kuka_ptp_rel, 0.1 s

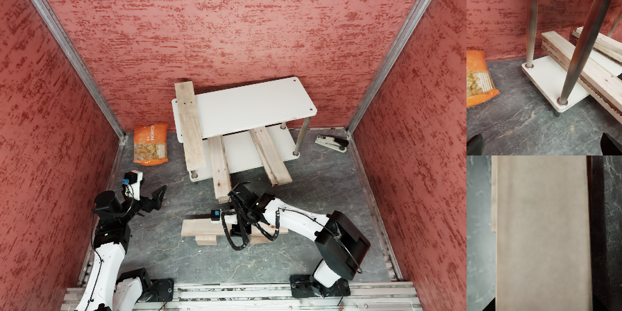R joints 48 94 58 -32 -20 -37, 199 -3 85, -1 48 -88, 100 0 -2, 63. L joints 12 53 27 4 36 6, 314 271 213, 85 -43 -30, -40 -91 13, 93. Camera -99 -18 1005, 56 0 -83, -3 -100 -2

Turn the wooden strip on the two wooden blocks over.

R: PTP_REL {A1 0.03, A2 -1.23, A3 1.38, A4 -2.25, A5 0.25, A6 -0.38}
R: GRIP(47.1)
L: PTP_REL {A1 0.00, A2 0.60, A3 1.39, A4 -2.17, A5 1.66, A6 -1.51}
L: GRIP(93.1)
